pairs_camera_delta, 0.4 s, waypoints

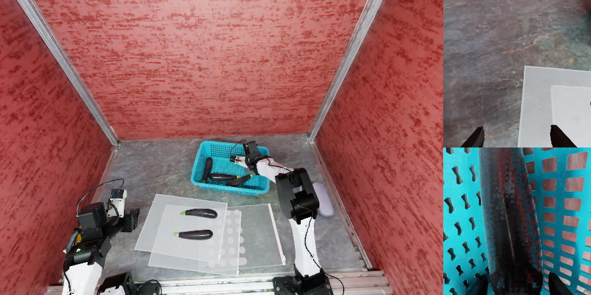R 160 81 1040, 9 4 99, 19 -98 3, 50. L -346 239 753, 5 -16 99, 100 2 -4, 56. Camera 881, -1 -64 -77

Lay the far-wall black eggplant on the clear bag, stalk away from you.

R: position x=+0 y=+4 z=+1 rotation rx=-0.6 ry=+0.2 rz=-0.2 grip=-50 | L: position x=+0 y=+0 z=+0 rotation rx=+0.1 ry=-0.1 rz=-0.1 grip=-1
